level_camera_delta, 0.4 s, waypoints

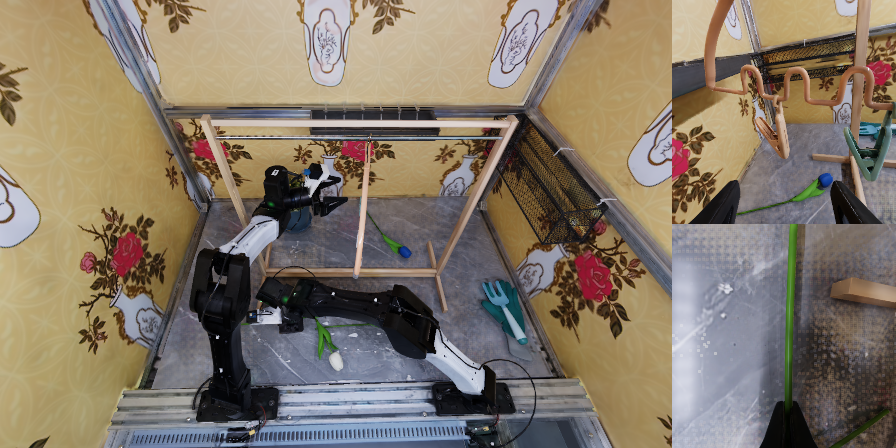R -145 851 340, -29 94 19, -14 -24 96, 4. L 14 575 605, 96 2 28, 27 17 -95, 66. Camera 894, 0 77 64, 100 -1 0

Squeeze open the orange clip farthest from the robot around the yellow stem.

R491470504503500508496 L500500500500500500501
